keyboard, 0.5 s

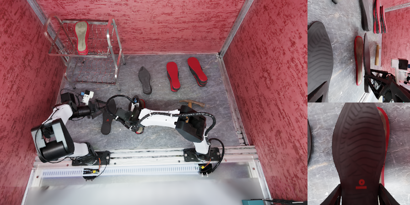R -102 889 352, -10 89 43, 99 11 2, 57. L -275 843 397, 81 46 38, 49 -87 1, 94. Camera 955, 1 89 46, 100 -1 0

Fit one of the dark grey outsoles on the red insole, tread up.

R> d1 r1 x26 L> r1
